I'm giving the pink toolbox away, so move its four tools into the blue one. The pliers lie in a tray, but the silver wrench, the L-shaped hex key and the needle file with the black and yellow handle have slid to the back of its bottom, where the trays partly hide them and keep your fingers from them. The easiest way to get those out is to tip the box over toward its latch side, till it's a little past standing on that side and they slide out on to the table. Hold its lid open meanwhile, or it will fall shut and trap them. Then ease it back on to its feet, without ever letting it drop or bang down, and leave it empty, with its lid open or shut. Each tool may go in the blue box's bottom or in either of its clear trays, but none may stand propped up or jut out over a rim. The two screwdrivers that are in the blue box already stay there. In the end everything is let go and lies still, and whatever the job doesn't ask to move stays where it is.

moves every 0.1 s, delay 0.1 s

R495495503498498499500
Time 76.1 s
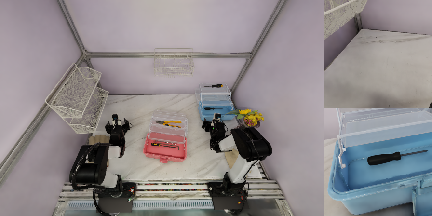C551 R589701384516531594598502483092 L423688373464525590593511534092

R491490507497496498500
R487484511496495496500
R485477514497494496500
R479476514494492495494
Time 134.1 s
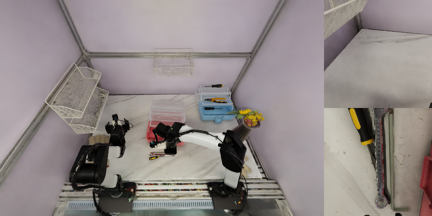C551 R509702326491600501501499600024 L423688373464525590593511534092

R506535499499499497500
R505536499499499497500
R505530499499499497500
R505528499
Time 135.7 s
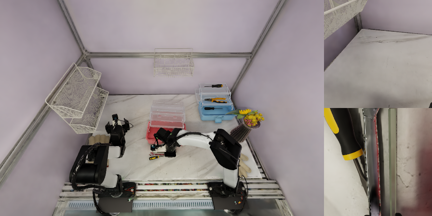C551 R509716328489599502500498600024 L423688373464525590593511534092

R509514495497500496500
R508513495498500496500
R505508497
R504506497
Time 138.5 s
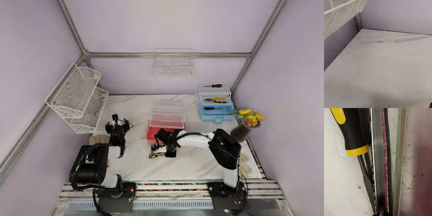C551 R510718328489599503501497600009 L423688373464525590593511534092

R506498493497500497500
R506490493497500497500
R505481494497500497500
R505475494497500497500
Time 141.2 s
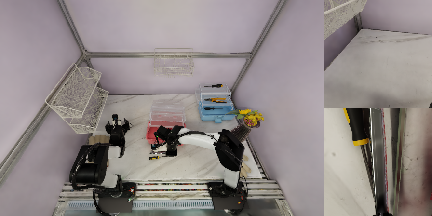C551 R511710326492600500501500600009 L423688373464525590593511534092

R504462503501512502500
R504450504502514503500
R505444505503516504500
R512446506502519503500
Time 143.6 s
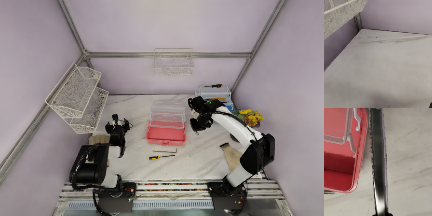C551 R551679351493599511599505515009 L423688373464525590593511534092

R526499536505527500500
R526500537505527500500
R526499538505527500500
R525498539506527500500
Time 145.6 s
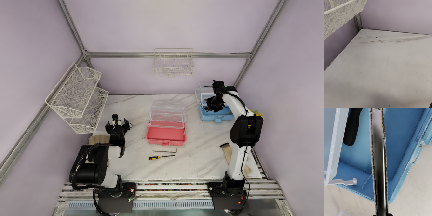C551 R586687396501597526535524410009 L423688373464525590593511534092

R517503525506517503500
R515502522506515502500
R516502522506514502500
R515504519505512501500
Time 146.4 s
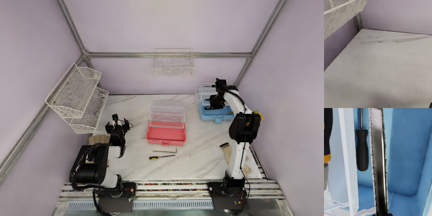C551 R591690405501595530510530405009 L423688373464525590593511534092

R514502515504508499500
R513502513503507499500
R511502510503505498500
R510500509503503498500
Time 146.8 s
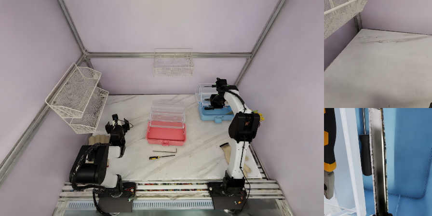C551 R593690407501595532504532405009 L423688373464525590593511534092

R509500508503502498500
R509500507502502497500
R509500507502502497500
R508501506502502497500
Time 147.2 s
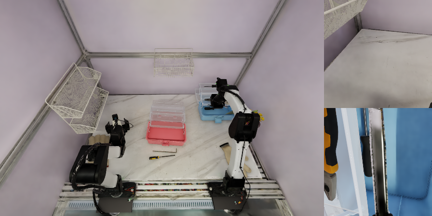C551 R593690407501595532502532405009 L423688373464525590593511534092

R507501504501501497500
R505500502
R503501501
hold
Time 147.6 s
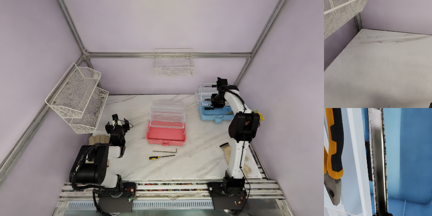C551 R595690409503594534502533406009 L423688373464525590593511534092

hold
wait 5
R499506499
R498512500
R497524501500500499500
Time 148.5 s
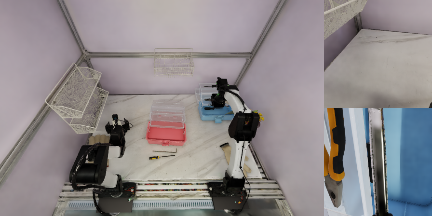C551 R595690409504594534502534406009 L423688373464525590593511534092

R496536501
R497542502500501498500
R496539506
R496527507
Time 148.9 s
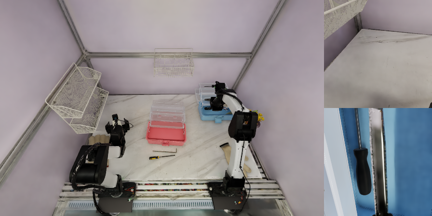C551 R596700409506595532502532405009 L423688373464525590593511534092

R495524507
R496522506502501499500
R496520504
R496522502
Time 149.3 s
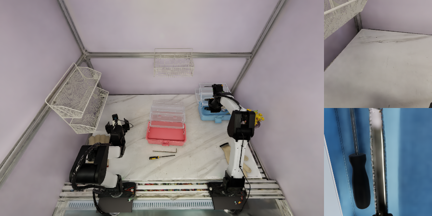C551 R596706411507594534502534406009 L423688373464525590593511534092

R496521501
R497519500
R497516499
R497515499
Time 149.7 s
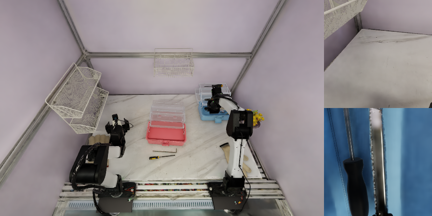C551 R596711412507594535502534406009 L423688373464525590593511534092

R497515499
R497517498
R497517498
R497514497
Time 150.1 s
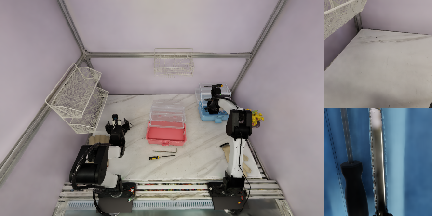C551 R596713413507593535502535406009 L423688373464525590593511534092

R497511497
R497508496499500500514
R497507496499500500511
R497508495498500500507
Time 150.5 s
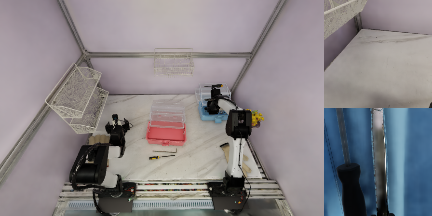C551 R596714413507593535502535406016 L423688373464525590593511534092

R497508494
R497507494
R497507494
R497507494
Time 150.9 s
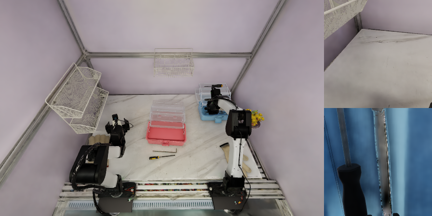C551 R596715414508593536501535407020 L423688373464525590593511534092

R497507494
R497507494
R497507494
R497507494
R498507494
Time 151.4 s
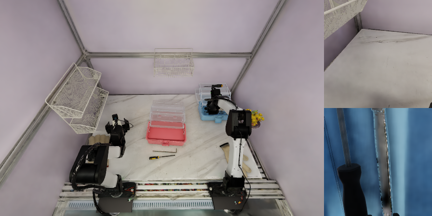C551 R596715414508593536501536407020 L423688373464525590593511534092

R498507494
R498507494
R498507494
R498507494
R498507494
R498507494
R498507494
R498499493
R498492493
R498478491
R498464491
R498448494
R501433500503500500500
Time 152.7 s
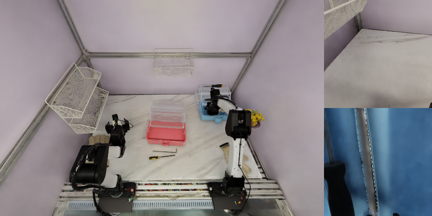C551 R595714410507595530501530405020 L423688373464525590593511534092

R502426501505500500500
R502424497505500500500
R499425491503497499500
R497428486502494498500
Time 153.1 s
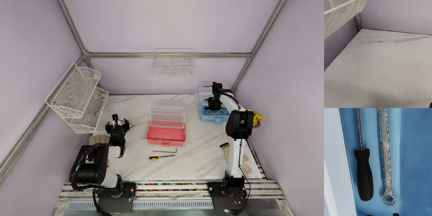C551 R594700411507595531501531405020 L423688373464525590593511534092

R491436476500488497500
R487443468499482495500
R483452464498477494500
R482461463498474494500
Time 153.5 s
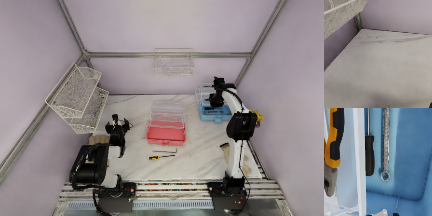C551 R591687406507595530512529405020 L423688373464525590593511534092

R482471463498472494500
R482477464497472494500
R481477467498471494500
R480475469500471494500
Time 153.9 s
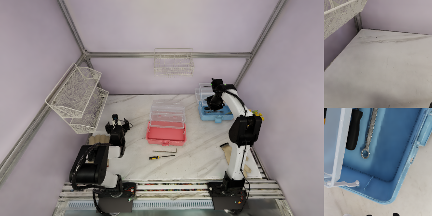C551 R585684395505597525538521410020 L423688373464525590593511534092

R480475468500471495500
R481475468501471495500
R481476469501471496500
R480478469501471496500
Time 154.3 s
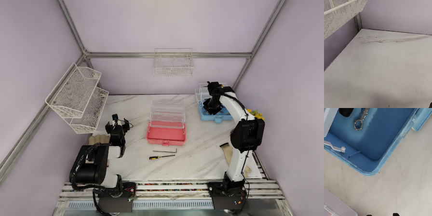C551 R577682385504598522562515423020 L423688373464525590593511534092

R479480470501471496500
R478480470501471497500
R478481470501472497500
R478481470501472498500
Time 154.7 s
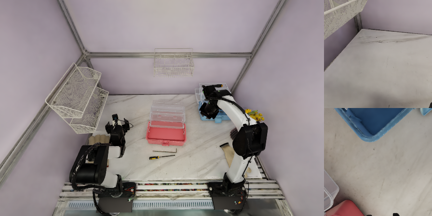C551 R570681375502598519582509443020 L423688373464525590593511534092

R477483469501471498500
R477483469501471499500
R476484470501471499500
R476484470501472500500
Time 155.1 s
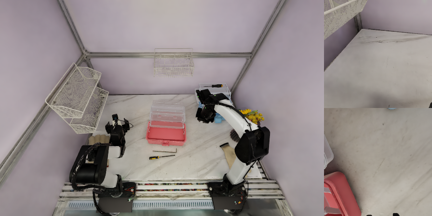C551 R562680366501599517595505468020 L423688373464525590593511534092

R475485470501472501500
R475485469500472501500
R475485469500472501500
R474486470500472501500
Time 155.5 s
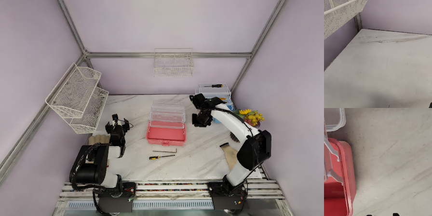C551 R555680358500599516600502492020 L423688373464525590593511534092

R474487470500472501500
R473488471500472502500
R472488473500472502500
R471488474500472502500
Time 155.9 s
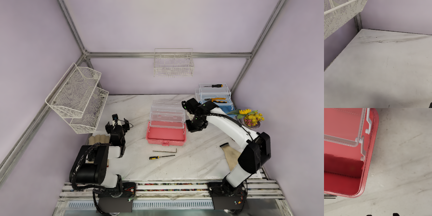C551 R544680349498599514597499524020 L423688373464525590593511534092

R470489476500472503500
R469490478499472503500
R467492481499472503500
R465493484499472503500
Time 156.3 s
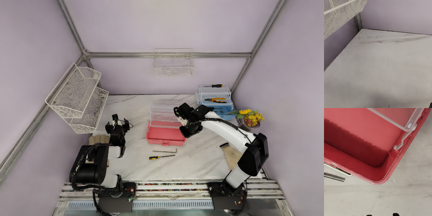C551 R535681342496599512587498550020 L423688373464525590593511534092

R462495487499472503500
R461495489500472503500
R460494490500472504500
R458494490500471504500
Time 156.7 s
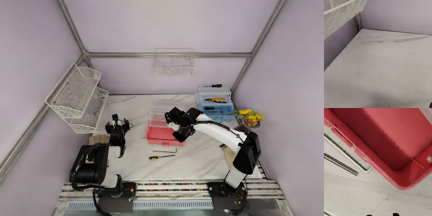C551 R525683337495599509569497572020 L423688373464525590593511534092

R457495491500471504500
R458496491500471504500
R459501491499471504500
R460505491499472503500
